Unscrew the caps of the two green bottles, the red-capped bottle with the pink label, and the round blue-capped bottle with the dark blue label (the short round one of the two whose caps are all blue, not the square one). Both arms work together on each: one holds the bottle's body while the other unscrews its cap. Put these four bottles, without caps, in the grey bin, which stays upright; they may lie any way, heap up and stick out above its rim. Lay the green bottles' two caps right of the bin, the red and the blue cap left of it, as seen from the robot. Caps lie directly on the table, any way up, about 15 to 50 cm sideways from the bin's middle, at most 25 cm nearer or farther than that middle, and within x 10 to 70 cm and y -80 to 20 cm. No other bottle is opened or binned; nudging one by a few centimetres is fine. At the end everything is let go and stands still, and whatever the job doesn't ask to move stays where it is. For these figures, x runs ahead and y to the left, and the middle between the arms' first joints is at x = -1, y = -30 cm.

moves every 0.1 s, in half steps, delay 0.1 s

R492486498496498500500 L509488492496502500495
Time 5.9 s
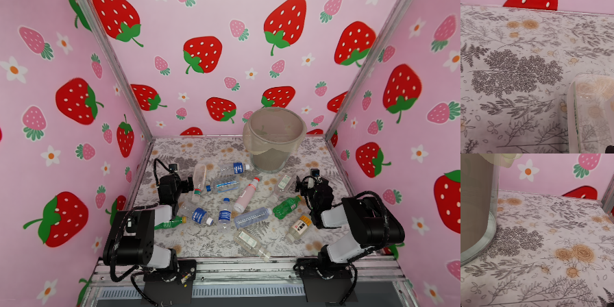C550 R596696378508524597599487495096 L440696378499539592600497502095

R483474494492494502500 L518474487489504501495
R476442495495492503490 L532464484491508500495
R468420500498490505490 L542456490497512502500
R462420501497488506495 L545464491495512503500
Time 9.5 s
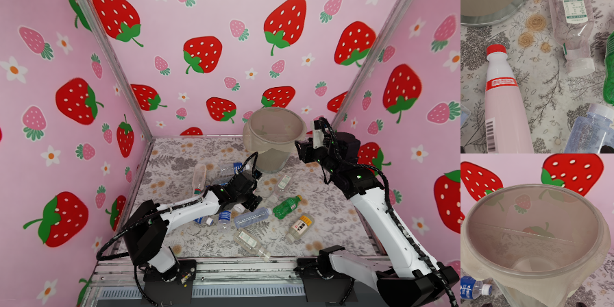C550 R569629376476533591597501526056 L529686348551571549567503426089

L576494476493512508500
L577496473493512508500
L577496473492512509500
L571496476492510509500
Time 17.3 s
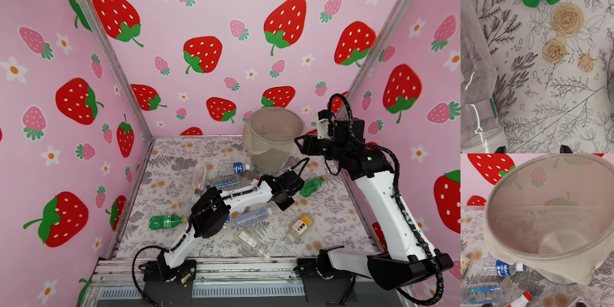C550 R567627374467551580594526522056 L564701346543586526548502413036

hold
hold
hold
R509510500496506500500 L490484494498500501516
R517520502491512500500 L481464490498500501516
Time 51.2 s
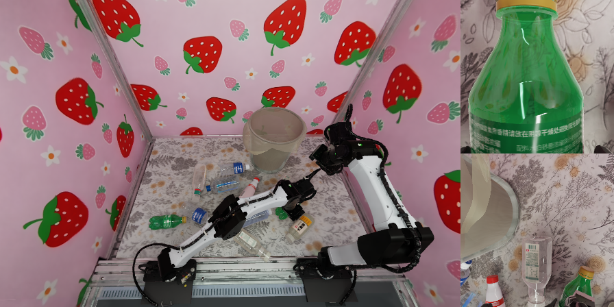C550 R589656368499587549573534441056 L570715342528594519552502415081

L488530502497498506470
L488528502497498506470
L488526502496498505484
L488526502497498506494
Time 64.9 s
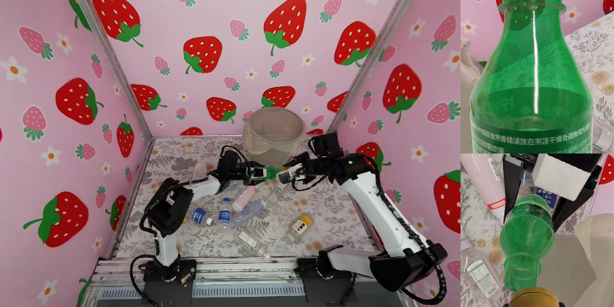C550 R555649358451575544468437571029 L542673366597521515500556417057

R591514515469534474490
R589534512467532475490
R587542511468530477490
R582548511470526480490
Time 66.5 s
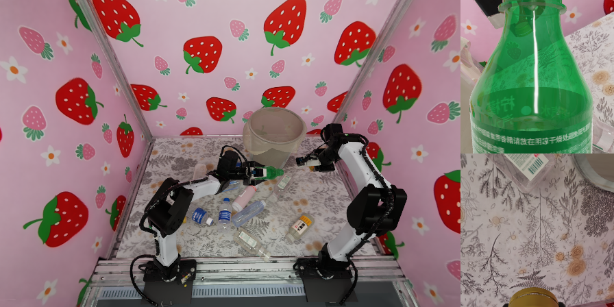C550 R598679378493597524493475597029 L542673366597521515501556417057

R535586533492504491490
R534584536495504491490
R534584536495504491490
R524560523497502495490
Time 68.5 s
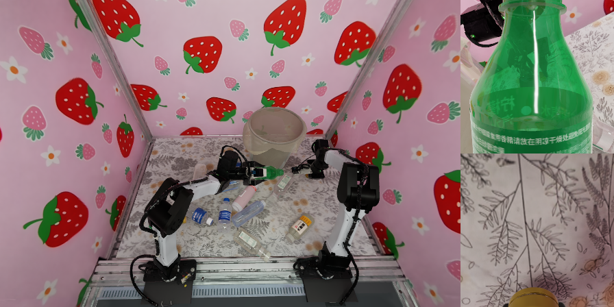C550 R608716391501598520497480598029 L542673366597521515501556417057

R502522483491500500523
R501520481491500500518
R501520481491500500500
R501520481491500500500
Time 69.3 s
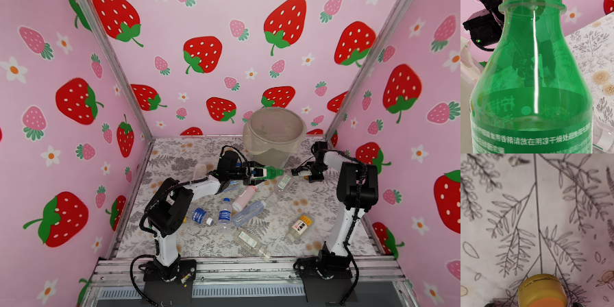C550 R608719389501598518497482598052 L542673366597521515501556417057

hold
hold
hold
R497452486494498501500
R495408475489498501500
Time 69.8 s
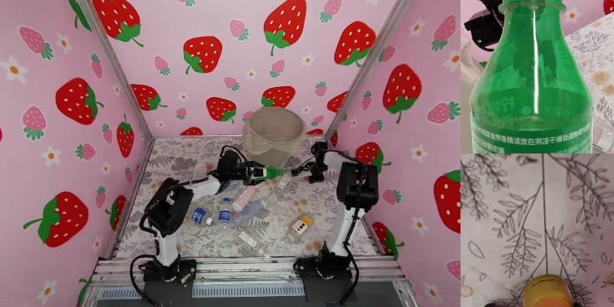C550 R608719388501599516497484599052 L542673366597521515501556417057

R478370478502504515500
R462346485516508528500
R449360474523514540500
R443384468524520546500
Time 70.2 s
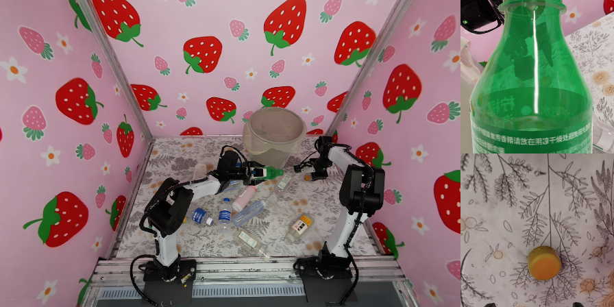C550 R605705385495599516498484599052 L542673366597521515501556417057

R441410460519524549500
R437426453514524549500
R432426458516524553500
R429420460517524555500
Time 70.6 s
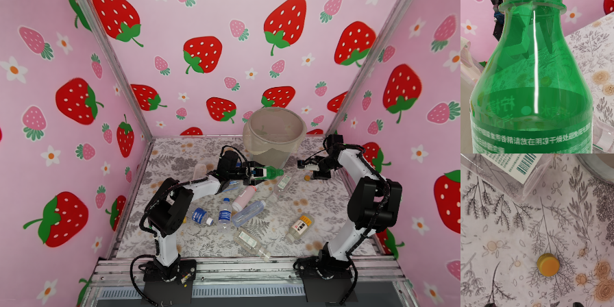C550 R598692378478594525512477597052 L542673366597521515501556417057

R425412462520522555500
R422406468521522557500
R417404471522520559500
R414402473522520559500
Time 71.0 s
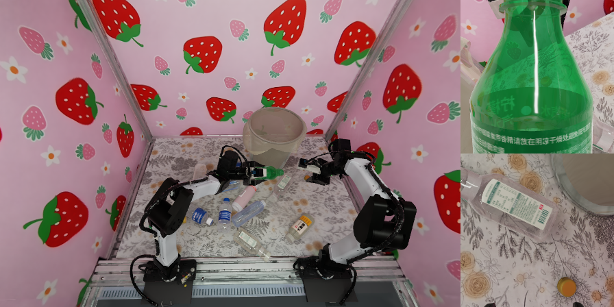C550 R588683370460585534528476593052 L542673366597521515501556417057

R411398477521518562500
R405392478521514562500
R404390481521512562500
R405392482519512563500
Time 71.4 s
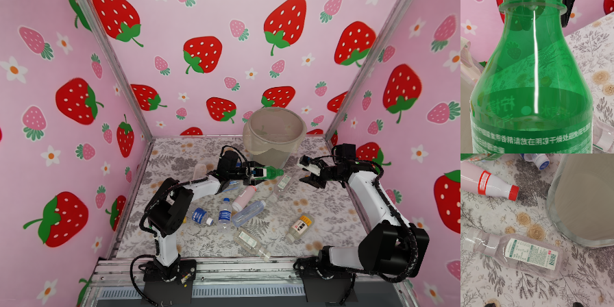C550 R576671364444570544543479588052 L542673366597521515501556417057

R416400478519512563500
R427406477519512565500
R441416473520512564500
R451418470520510564500
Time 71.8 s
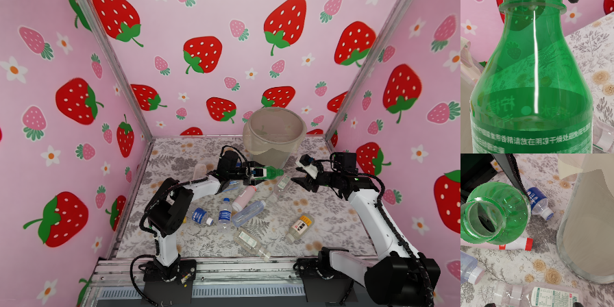C550 R564661358431548554556488582052 L542673366597521515501556417057

R461426464522510563500
R469430462524510562500
R459444484524506551500
R451448507523502540500
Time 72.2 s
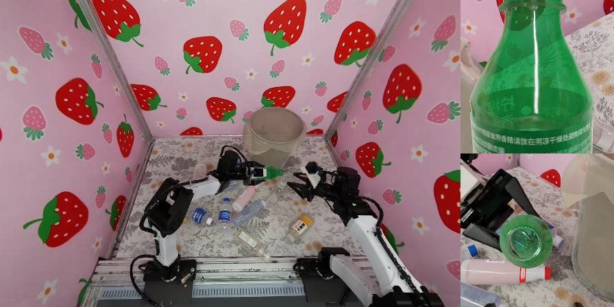C550 R559660350425527561563501578052 L542673366597521515501556417057

R452450525521500529500
R466456533518504520500
R477456532520506514500
R481458527519506510500
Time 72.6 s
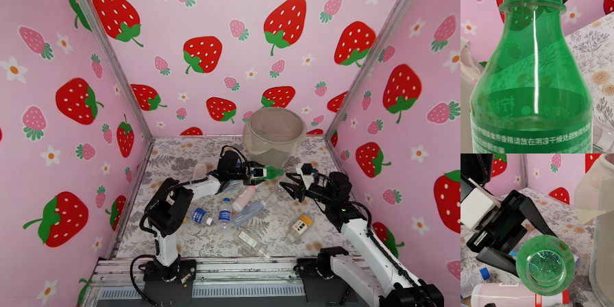C550 R552660353422520559561506579052 L542673366597521515501556417057

R485460522518506508500
R486466520517506506500
R485468518516504507500
R485468518516504507500
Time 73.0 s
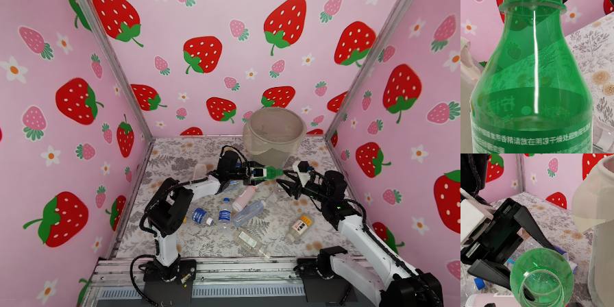C550 R550660356423518561563505578052 L542673366597521515501556417057

R487468517516504507500
R491466512516504507500
R495466507516502507500
R496464505515502506500
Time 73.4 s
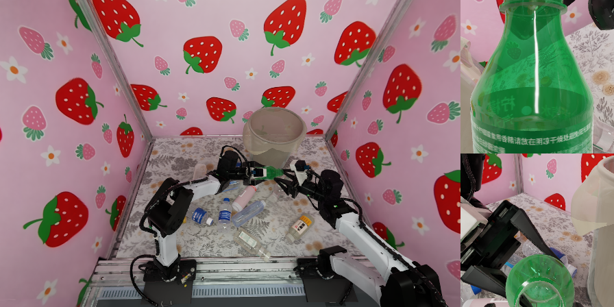C550 R548660358423518562563505577052 L542673366597521515501556417057

R496466505513502507500
R497468502513502507500
R497466502513500507500
R497470502512500505500
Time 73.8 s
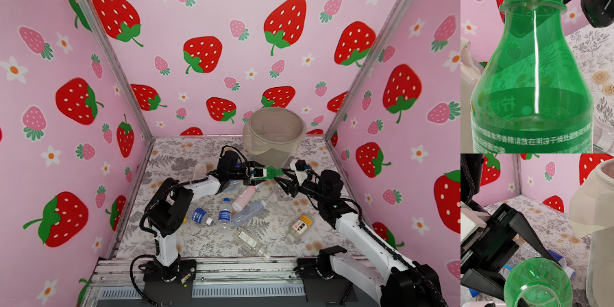C550 R548659358424516562564504577052 L542673366597521515501556417057

R498476501509500504500
R497482499506500503500
R499488498
R499492498
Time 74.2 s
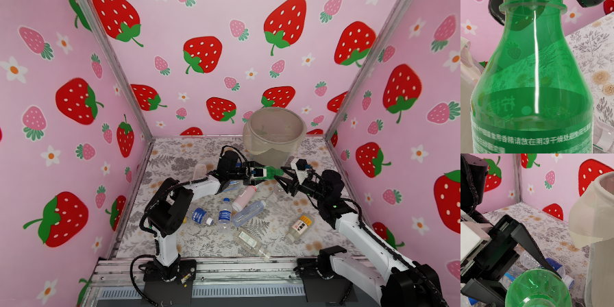C550 R547656358423512563563502577052 L542673366597521515501556417057

hold
hold
hold
hold
R500502500499500498460
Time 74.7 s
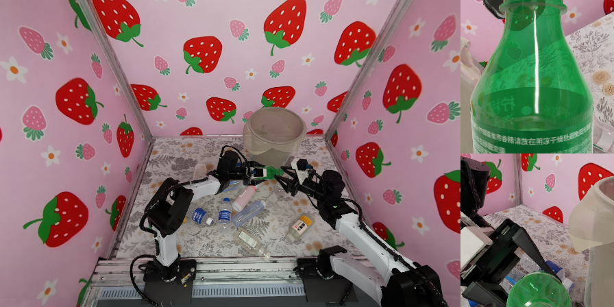C550 R547656358423511563563502577052 L542673366597521515501556417057

R500500500499500498460
R500500500499500498467
R499500498500498500476
R499500498500498500476
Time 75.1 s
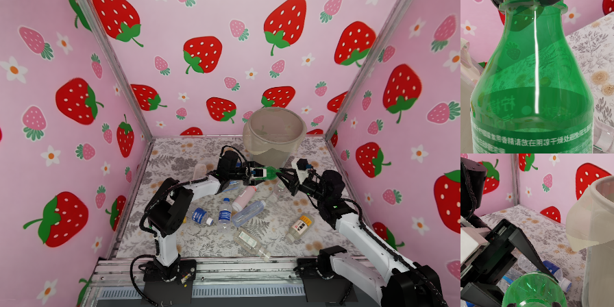C550 R548656359424511564564502576024 L542673366597521514500556417057

R499502498500498500476
L499498503500500500521
L499498503500500500521
L500498500500500500514
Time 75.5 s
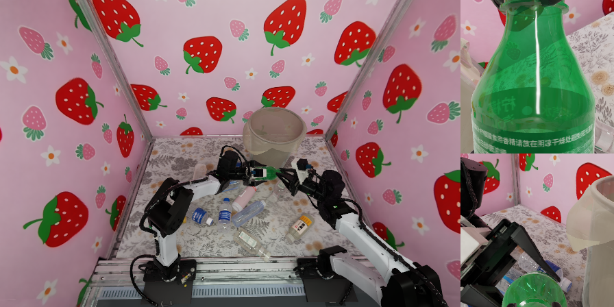C550 R548656358424512564564502577024 L542673366597521514500556417070

L501498502
hold
hold
R510484494 L472492495500500500507
R521468484 L443484489498500501507
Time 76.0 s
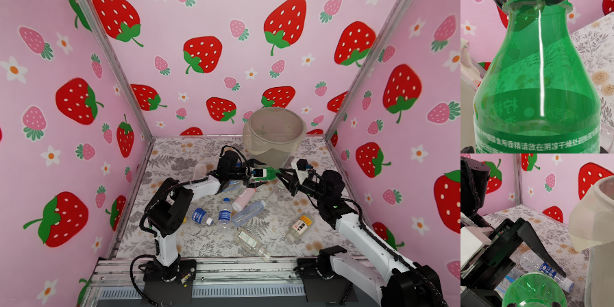C550 R547656358423512563563502577024 L542673366597521514500556417079

R526454476 L419480484
R525432475500504500490 L408468476492492498500
R520426475497506499490 L409464469486486496500
R517434477495506498490 L419474466482484496500
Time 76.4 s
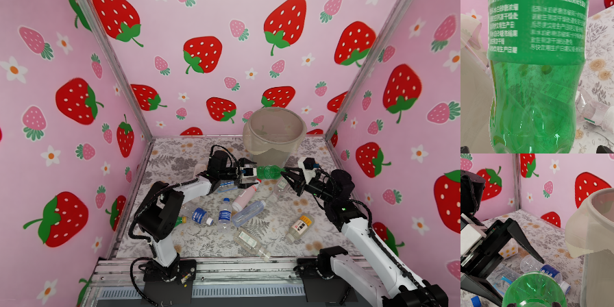C550 R551647355424509564564501577024 L530673366596522518504553416084

R517436481493510499490 L439486473475482496500
R517438486488512500490 L453496478473480497500
R515430487488516500490 L460502481470478496500
R514446492488514500490 L465502487476480498500
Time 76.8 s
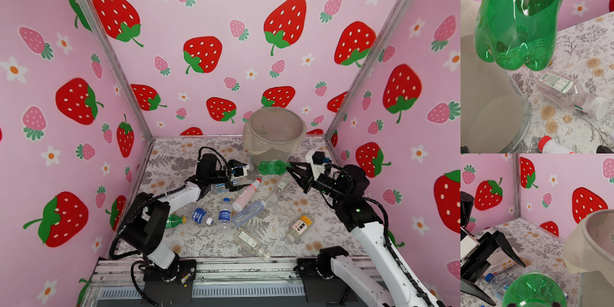C550 R552633351425509566566500575024 L521671362594523524512545412084

R514446497487516501490 L463498491477478497500
R514446501485518502490 L461498492476476495500
R514430504485520502490 L456500488475472496500
R513446507488518502490 L463498491479476496500
